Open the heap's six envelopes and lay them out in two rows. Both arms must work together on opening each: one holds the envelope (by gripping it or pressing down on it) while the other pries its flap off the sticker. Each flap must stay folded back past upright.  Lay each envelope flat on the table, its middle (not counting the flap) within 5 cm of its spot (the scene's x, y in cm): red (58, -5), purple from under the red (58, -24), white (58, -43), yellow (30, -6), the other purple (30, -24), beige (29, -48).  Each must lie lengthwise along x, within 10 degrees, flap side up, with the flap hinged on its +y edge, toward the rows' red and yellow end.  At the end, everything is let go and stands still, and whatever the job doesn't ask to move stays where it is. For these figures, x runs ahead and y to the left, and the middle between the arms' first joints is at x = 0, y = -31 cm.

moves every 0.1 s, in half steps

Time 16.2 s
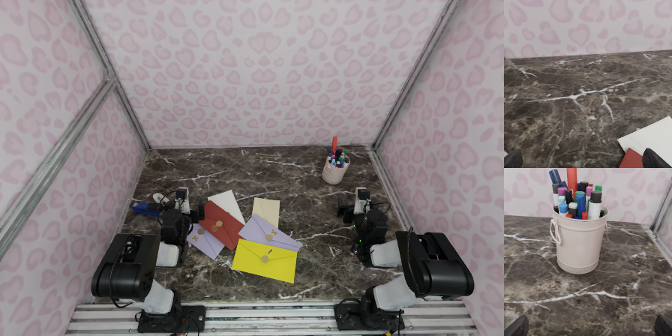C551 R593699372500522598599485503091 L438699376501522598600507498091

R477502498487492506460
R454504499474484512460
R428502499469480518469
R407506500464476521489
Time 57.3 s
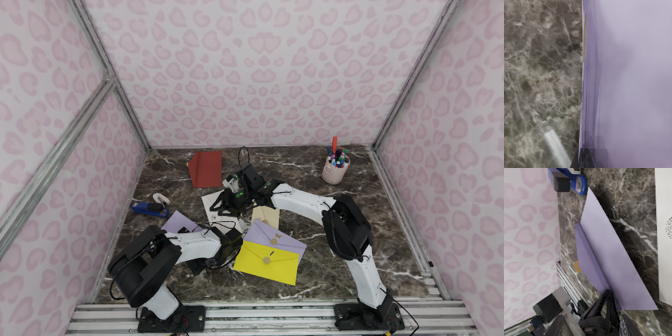C551 R466692357414550493549586512040 L441722327438574527557519580001

R511512484498492497500 L508474545525498503499
R508516483496494498500 L507476543524500504499
R507514486496494498500 L503460531534502497499
R506512487497494499500 L503446519543502489499
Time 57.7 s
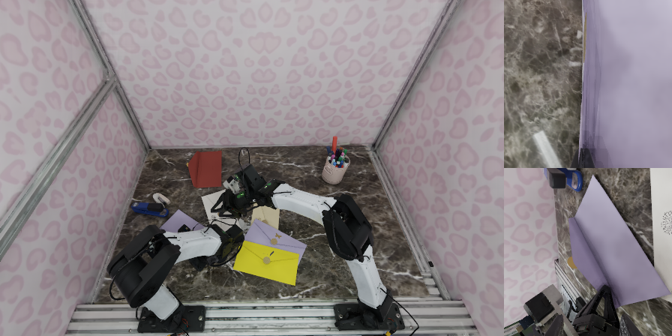C551 R467693356414551492550586512040 L443721330439573530556513582001

R502506489 L506420517549502483499
R503502493 L506406520547502484499
L501414521537502491499
L507416529528502496499
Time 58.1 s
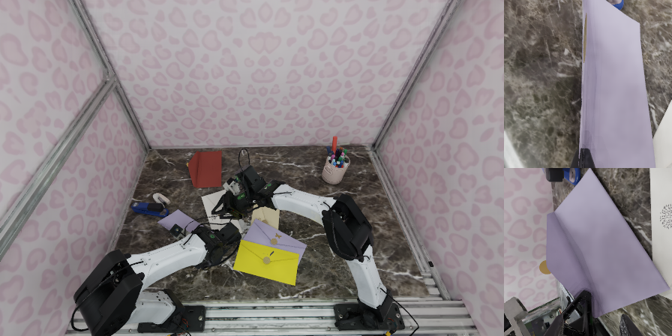C551 R467694355415551489550586512040 L445708332449573546554486583001

L516412540527502497499
L517420541523502499499
L517424541518502503499
L513432539513502506499
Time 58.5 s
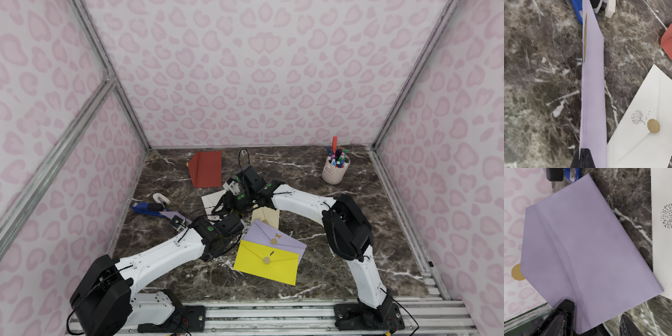C551 R467694355415551489550586512040 L449698338452571551553477581001

L514436536510504508499
L507452529506504510499
L497456518505502511499
L491458513503502512499
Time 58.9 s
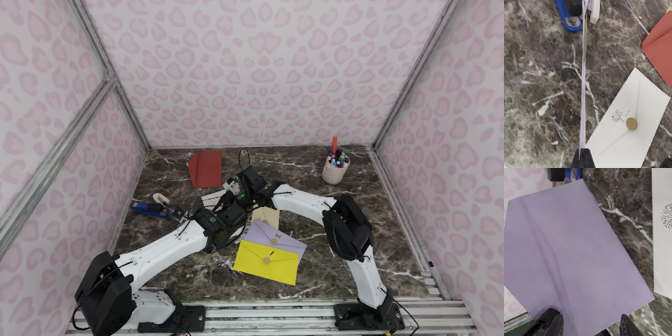C551 R467694355415551489550586512040 L452692341453571552553476581001

L490458511505502511499
L489462509506502510499
L488466508506504510499
L491464508505504508499
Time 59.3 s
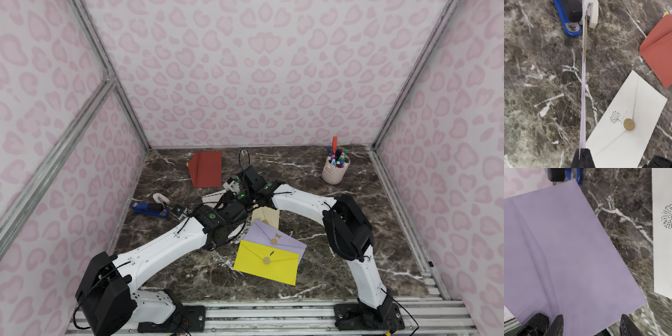C551 R467693355415551489550586512040 L452689341452571551553477581001

L492462510507504507499
L493460512507502507499
L492468510507502507499
L491476508507502507499
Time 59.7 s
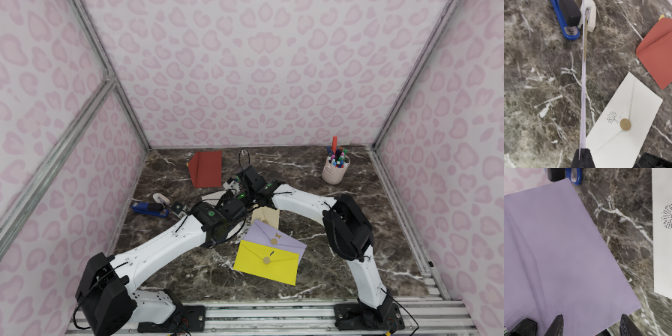C551 R467693355415551489550586512040 L452686342452571551554477581001

L491482508507502507499
L491482508507502507499
L492482510507502507499
L494482509509502506499
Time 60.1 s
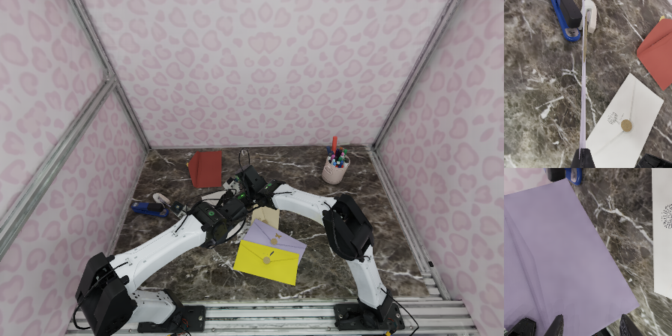C551 R467693355415551489550586512040 L451686342451571552554478581001

L494484509508502505499
L497486507507502503499
L499490506
L500492504
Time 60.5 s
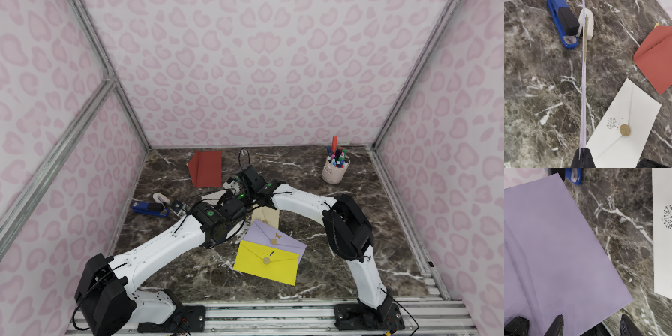C551 R467693355415551489550586512040 L450684342450568553555478580001

L502496503
hold
hold
hold
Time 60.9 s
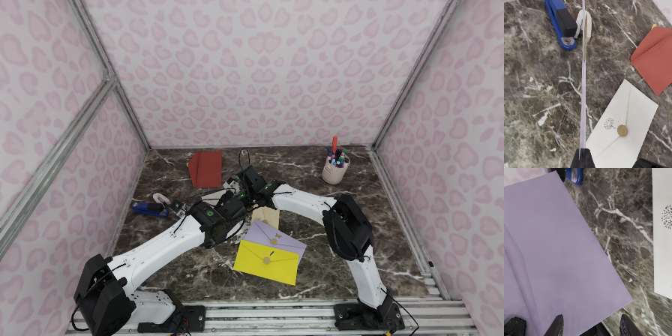C551 R467693355415551489550586512040 L451684343450568554555477580001

hold
hold
hold
R524502508 L513502520502514496499
R549502516 L527504542505528492499
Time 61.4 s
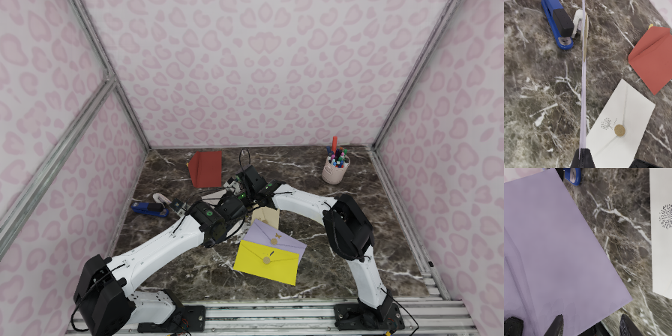C551 R469694355415551490550586512040 L451683345452567557557474578001

R573498524 L540506562503536491499
R581490529 L551516572501540490499
R580488520503494501500 L560520575499540491499
R577494512501490502500 L564526578499542491499
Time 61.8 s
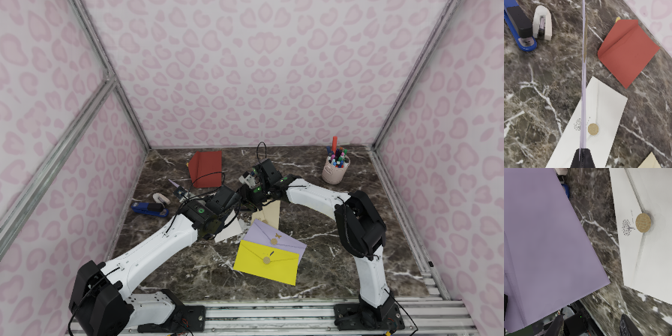C551 R482693363414551494550586511040 L456681355465567565566469568001

R578504507500490500500 L568530580497542492499
R579510504497490499500 L567528578499542491499
R579520504497490499500 L571524580501542490499
R577526505498490501500 L573518584503544486499
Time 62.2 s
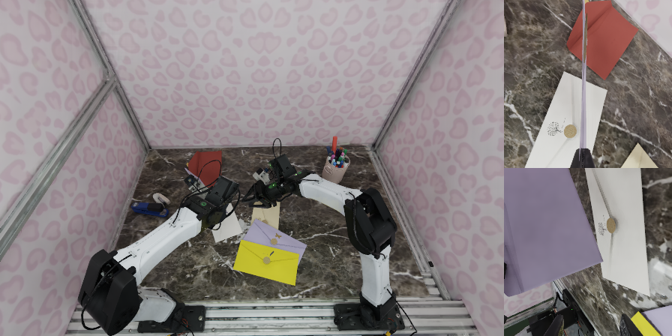C551 R495695367415552494551585511040 L462685366477568569576468557001

R572532504498488501500 L573512584505542485499
R546522494498488501500 L578506588508542483499
R517510486498488504500 L583502592510544482499
R500508478497490502500 L581502588510542482499
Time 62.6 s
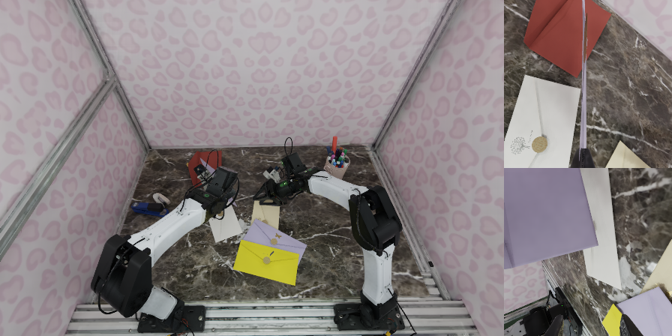C551 R504697370415552494551585512040 L469687378492568572583464544001

R494508475494490502500 L579502589510544482499
R494508480494492502500 L581502588510544482499
R494506480496492500500 L577502583510542482499
R494506483496494500500 L580504584510544482499
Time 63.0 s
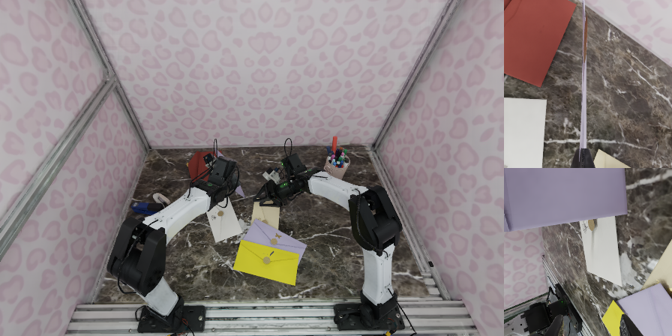C551 R504697369414551492550586513040 L476689390507567573586459529001

R494506487496496500500 L580508584510544482499
R495506492 L576508582511542484499
R498506497 L577512579512544482499
R500506500 L577514579511544481499
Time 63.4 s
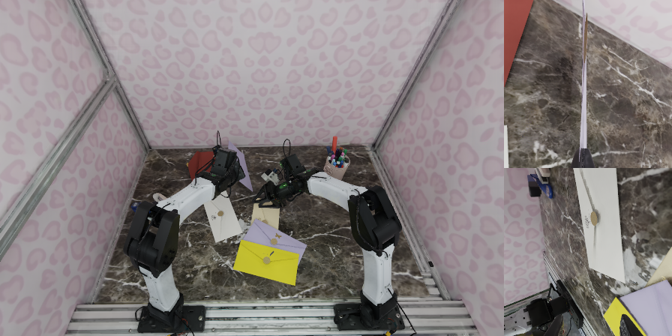C551 R503697367414550490549586513040 L483692401520566572588455517001

R501508502 L575514576511544481499
R501508502 L548534552511534481499
R501506502 L522554526509524480499
R501506502 L508564509507516481499
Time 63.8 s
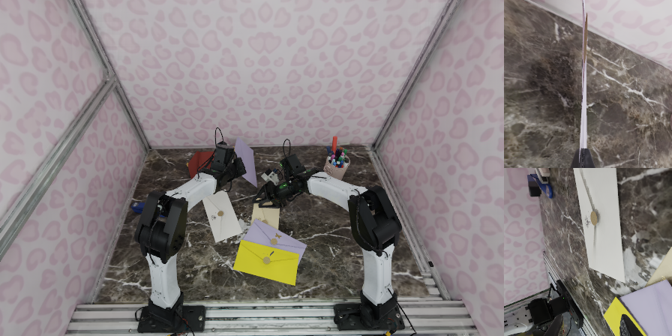C551 R503697367414550490549586512040 L487696410533562571586449504001

R501506502 L493578504504512481499
R501506502 L484582505506512480499
R501506502 L489564505507512481499
R501506502 L493564504507512481499
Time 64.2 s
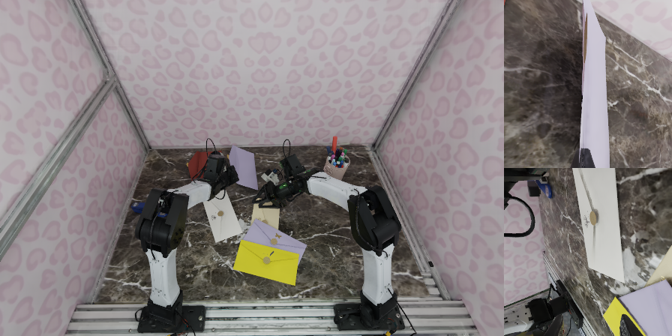C551 R503697367414550490549586512040 L480709410537561570583444505001

L503566505508512478499
L510558501509512480499
L511564498506510480499
L515558497505510478499
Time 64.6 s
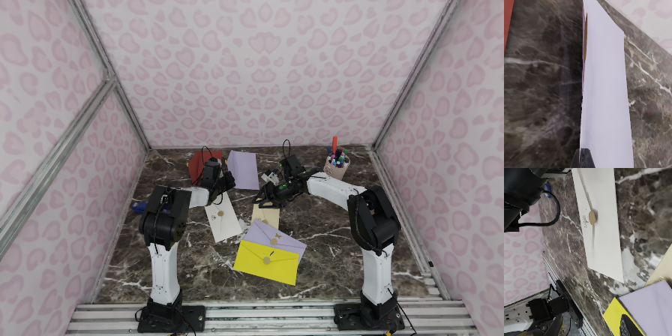C551 R503698367414551490549586512040 L478718411541558570580440504001

L519536500506510480499
L519524497506508484499
L518510495506508487517
L520506494505508490517
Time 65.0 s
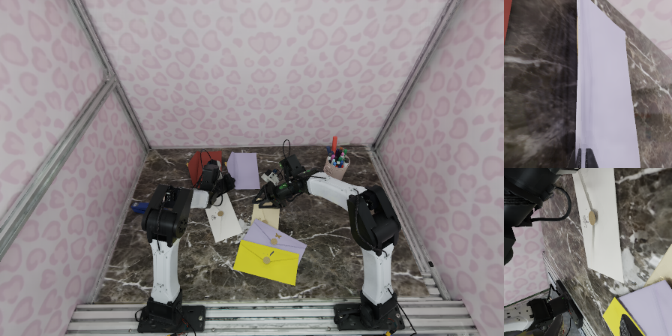C551 R503698367414551490549586512040 L478720412543555571577436502011

L518512491501508490512
L517516489499508491500
L515516490500506493500
L509514492500504496500
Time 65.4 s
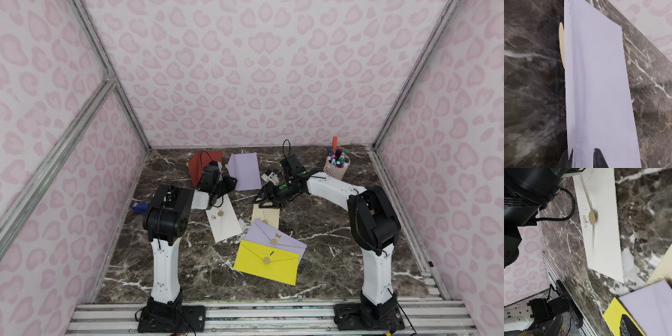C551 R503698367414551490549586512040 L480722411547553570575434500017

L491488487
L479468485
L468454483
L471452488
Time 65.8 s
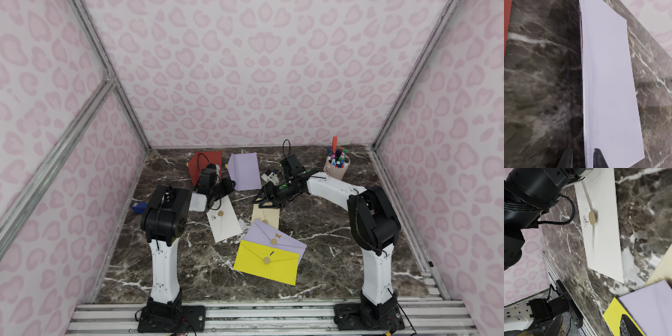C551 R503698367414551490549586512040 L477722408548554569574433501017

L481442496
L492442498
L492446498
L490448499
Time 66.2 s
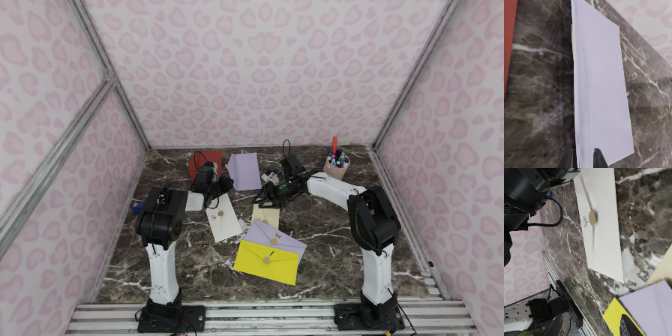C551 R503698367414551490549586512040 L476718407548553569574432501017

L489450502
L491448504
L491446504505502504500
L492444505507502503500
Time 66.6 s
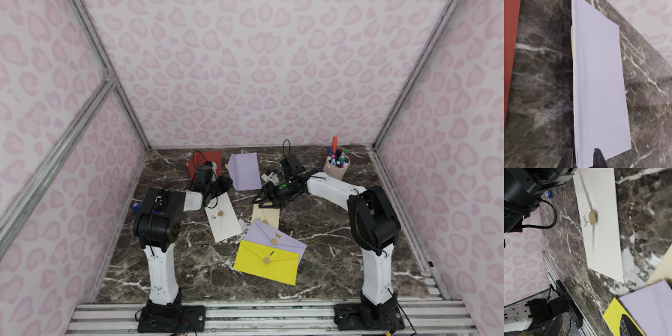C551 R503698367414551490549586512040 L475717406548555568574433502017

L494446509507502503500
L495448510508500502500
L496452512508500502500
L496452512509500503500
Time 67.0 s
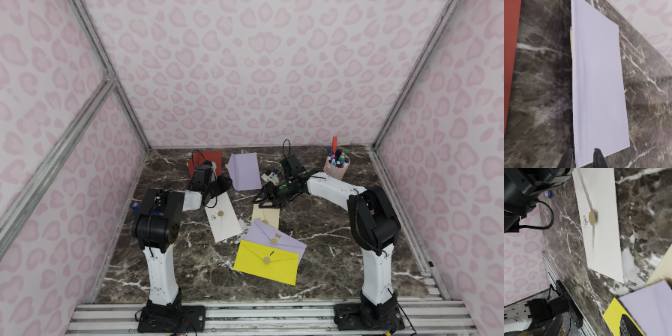C551 R503698367414551490549586512040 L475716406549555568574433502017

L496452512509500503500
L496450512509500503500
L497454514510500501500
L495470510507500500500
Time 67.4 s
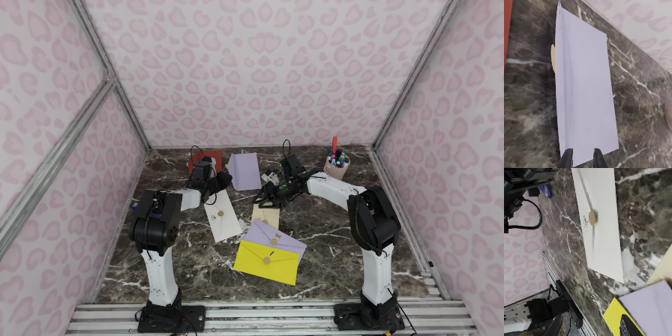C551 R503698367414551490549586512040 L475711407549553569574433499017

L495494503
L496510498
L501510497
L501508497
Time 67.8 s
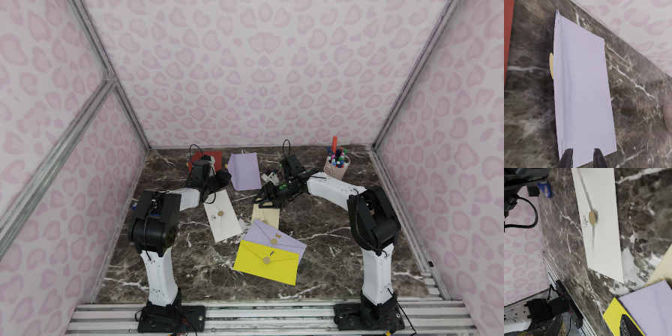C551 R503698367414551490549586512040 L474709408549552570574433498017

L501508497
L501508497
L501508497
L501508497
L501508497
L501508497
L497500476495494515540
L491492453492488529540
L484486427492484539533
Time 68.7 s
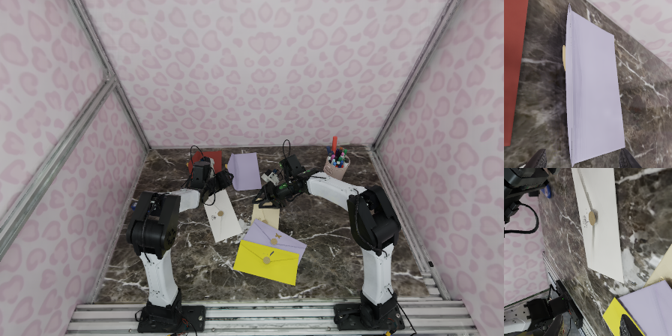C551 R503698367414551490549586512040 L473710404543557570579438503059

L484474413495484541513
L479478419496484538507
L468498416493480538500
L465512413492480539500
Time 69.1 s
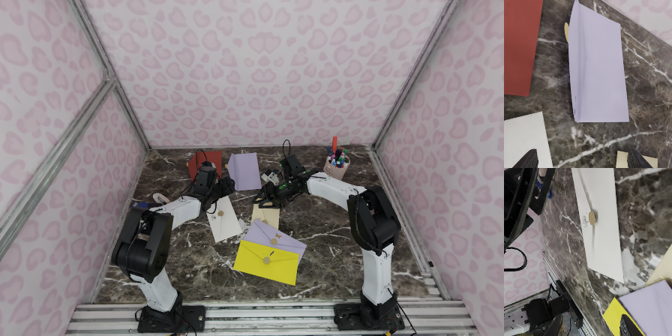C551 R503698367414551490549586512040 L472705391529564572587452507068

L465516413491480537500
R483504504500502500500 L468514413492480539500
R466508506500506500500 L465514416494480539500
R458510508502506499500 L463516417493480538500
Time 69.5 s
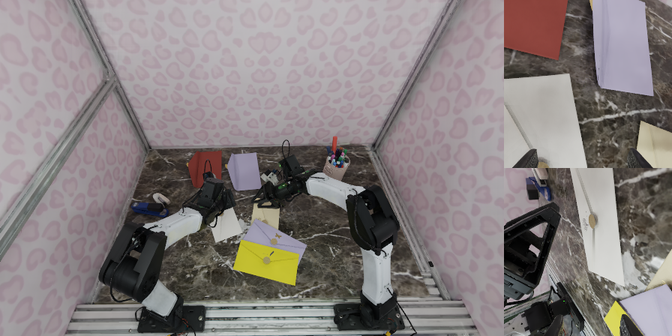C551 R501698368414550491550586510040 L470707378514570570594468513068

R437516510502508499500 L461522413493478538500
R427520516503510501500 L458524413494474539500
R424518523503510501500 L460524416495476537500
R420516530507512503500 L456526417495474537500
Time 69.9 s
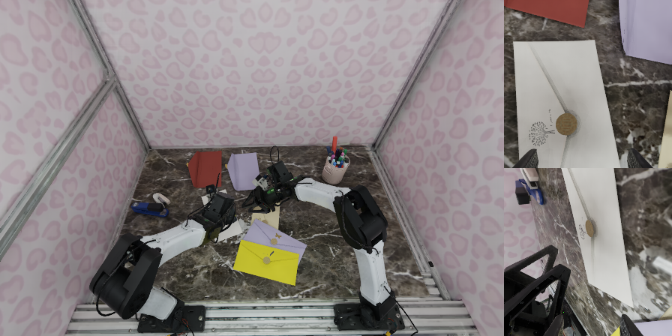C551 R492705367415552491552585506040 L468710365498573568597484519068

R416510535509514503500 L453526416496472538500
R422508534509514503500 L454526418498474537500
R423514533509512503500 L452528419499474539500
R431516533509512503500 L449526424498474537500
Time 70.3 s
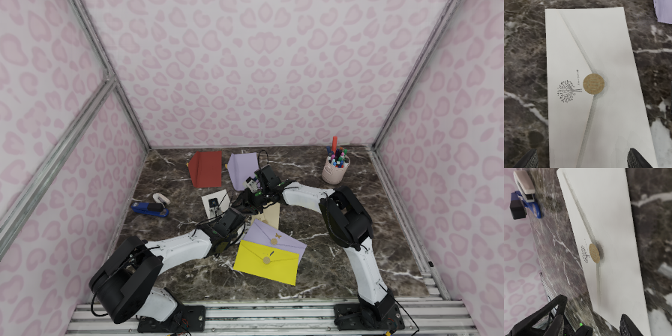C551 R482710369415553495552585505040 L467715355484574566597498525068

R437516531509512503500 L451522432499476536500
R446510527508510505500 L452522440499478532500
R460506523509508506500 L456528457500482526500
R468504521510506505500 L461528473501486521500
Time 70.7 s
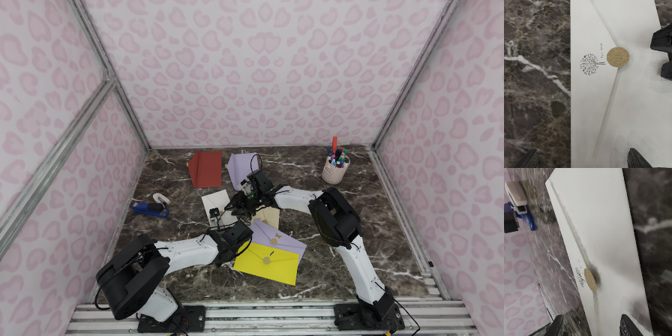C551 R476716371415553498553585502040 L464718346472572564595509531068

R476502518510504505500 L466528484503490515500
R478504514509502503500 L475522490503492512500
R479504511508500505500 L481516493504494509500
R480504510508500505500 L483514496504496509500
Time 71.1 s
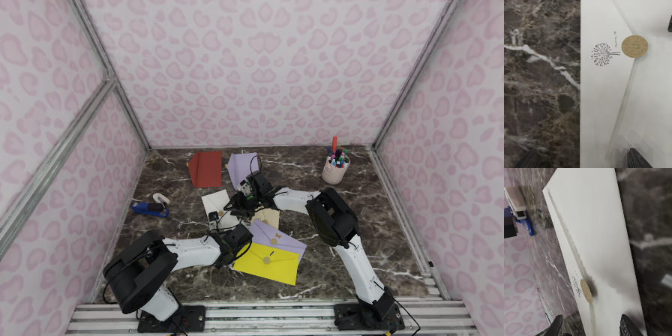C551 R475718372415552500552585503040 L462722345468572562593512534068

R481508507507500503500 L483516496504496509500
R482514505 L482518495504496509500
R485514503 L482514495504496509500
R487514501 L482512490502496511500
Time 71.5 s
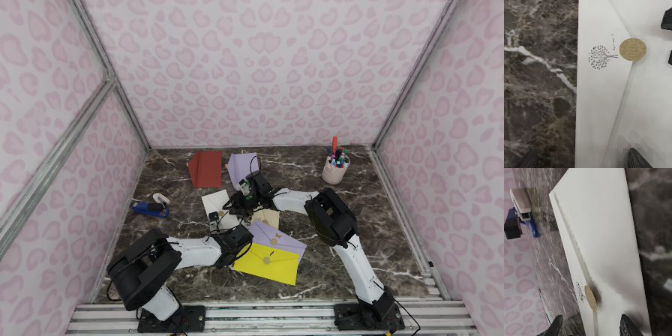C551 R473718373413550502550586505040 L463723346469570564593510535068

R490514499 L480512487498498511500
R490514499 L480512487498498511500
R490514499 L480512484496498512500
R490514499 L480512484496498512500
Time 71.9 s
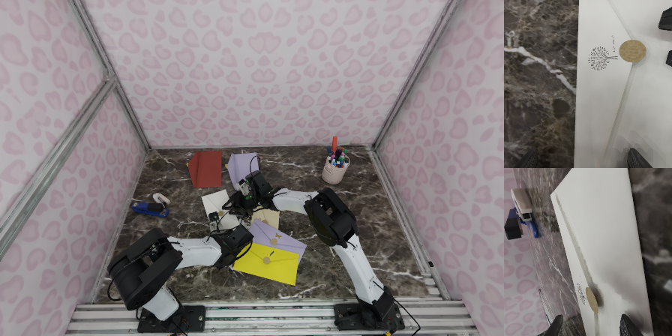C551 R473718373413550502550587506040 L463723346468569565593509536068

R494514499 L480512484496498512500
R498514497 L482510488495498510500
R501514494 L482510488494500509500
R502514496 L484510486493500507500
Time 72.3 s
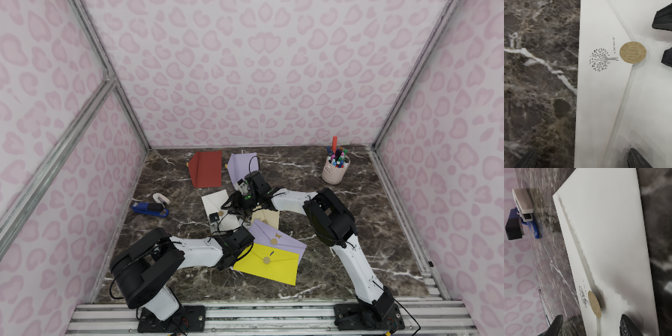C551 R472718374413549502549587507040 L463723346467568566593510536068

R502514496 L484512486493500507500
R502512496 L484510486493502507500
R502512496 L487510487492502505500
R504512495 L487510487492502505500
